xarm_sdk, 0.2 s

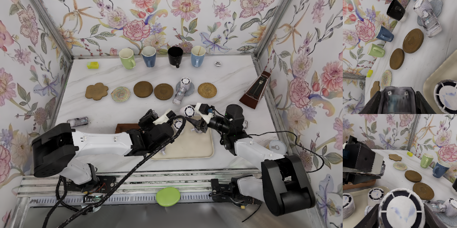R 279 -94 177, 42 90 -15, 90 -38 22, 55. L 281 64 135, 93 6 -37, -27 -58 -77, 42. Camera -137 -41 878, 50 3 -87, 7 -100 0
right.set_servo_cartesian([279.1, -93.6, 176.7, 125.1, -74.5, 120.9])
right.set_gripper_position(486)
left.set_servo_cartesian([281.0, 64.0, 135.0, -115.9, -31.4, -71.8])
left.set_gripper_position(378)

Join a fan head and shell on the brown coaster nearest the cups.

right.set_servo_cartesian([275.9, -81.9, 194.5, 100.8, -73.7, 147.1])
right.set_gripper_position(127)
left.set_servo_cartesian([258.6, 33.7, 155.8, -108.0, -45.0, -74.8])
left.set_gripper_position(0)
